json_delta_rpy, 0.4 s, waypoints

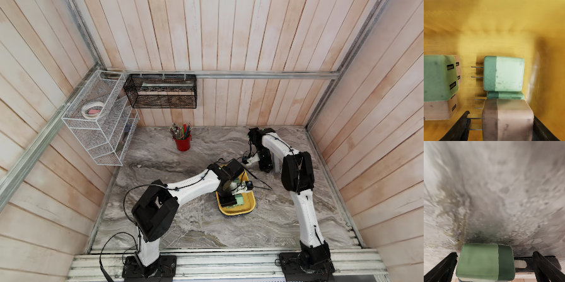R 454 -241 17, -2 -35 -94, 100 -4 -1, 87. L 245 -17 75, 5 -26 -96, -99 -15 -1, 62. Camera -83 71 880, 63 -2 -77, -2 -100 0

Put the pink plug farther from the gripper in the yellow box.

{"right": {"position": {"x": 0.4, "y": 0.5, "z": 2.1}, "rotation": {"roll": 0.2, "pitch": -0.2, "yaw": 0.0}, "grip": 0.90}, "left": {"position": {"x": 0.1, "y": 0.0, "z": -0.2}, "grip": 0.28}}
